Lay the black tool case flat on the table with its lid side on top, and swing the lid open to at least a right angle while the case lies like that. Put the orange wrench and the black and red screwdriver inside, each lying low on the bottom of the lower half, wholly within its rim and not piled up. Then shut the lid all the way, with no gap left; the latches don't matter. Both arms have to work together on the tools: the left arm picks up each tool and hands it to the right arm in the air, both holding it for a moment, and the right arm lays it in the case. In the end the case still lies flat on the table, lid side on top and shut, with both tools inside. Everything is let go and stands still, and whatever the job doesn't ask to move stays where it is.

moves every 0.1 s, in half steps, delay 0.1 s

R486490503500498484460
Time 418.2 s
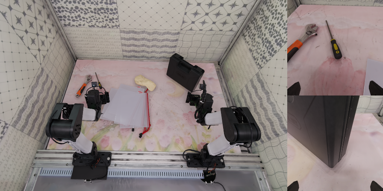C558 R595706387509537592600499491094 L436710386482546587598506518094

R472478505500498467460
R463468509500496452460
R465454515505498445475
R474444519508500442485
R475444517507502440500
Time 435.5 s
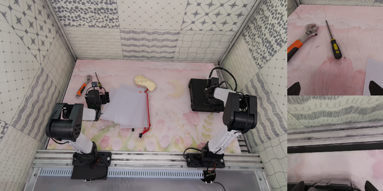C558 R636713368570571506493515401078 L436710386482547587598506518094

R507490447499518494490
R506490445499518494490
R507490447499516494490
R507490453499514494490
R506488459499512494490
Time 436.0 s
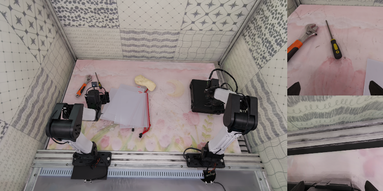C558 R636713365570571503490515402078 L436710386482547587598506518094

R507488463500512494490
R507488463500510494490
R507488463500510494490
R507488471500510494490
R507490486500506494490
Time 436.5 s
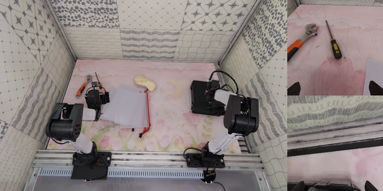C558 R636713361570571501486515402078 L436710386482547587598506518094

R507490494499504494490
R508490498499502494490
R506490500
R507490502
R507492502
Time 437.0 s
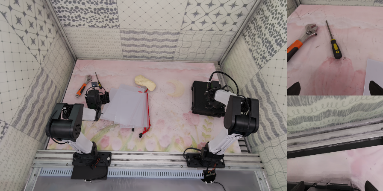C558 R636713360571571499484515402078 L436710386482547587598506518094

R505492505
R503494505
R503496505
R501496506
R501498504
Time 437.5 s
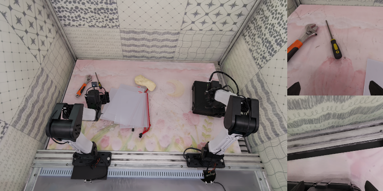C558 R637712360572569499484515402078 L436710386482547587598506518094

R501498504
hold
hold
hold
R499502502
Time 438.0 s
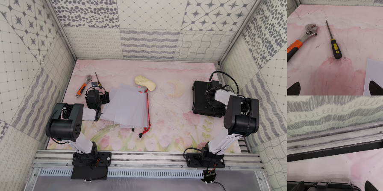C558 R638712360573569499485515402078 L436710386482547587598506518094

R499502502
R497504503
R497504503
R497504503500498502514
R497504503500498502512
R496504501500498502511
R495506497
R494508493
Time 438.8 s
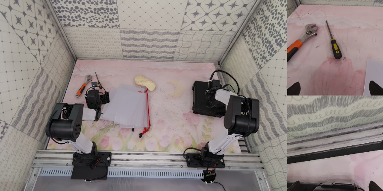C558 R638711362573568500484517403090 L436710386482547587598506518094

R494508491
R490478492
R486448493
R488434501495488503500
R488434511493476506500
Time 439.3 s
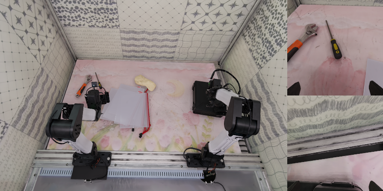C558 R638705362573568501485518403090 L436710386482547587598506518094

R489460513485462508500
R490484517480452509500
R492500525480446509500
R493508529482444511500
R493512531482442511500
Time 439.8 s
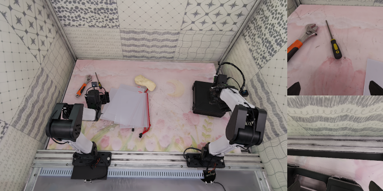C558 R638697364570570514510510401090 L436710386482547587598506518094

R492510535484442510500
R491510539486440512500
R490510540488440511500
R490512540488438511500
R488512540488438511500
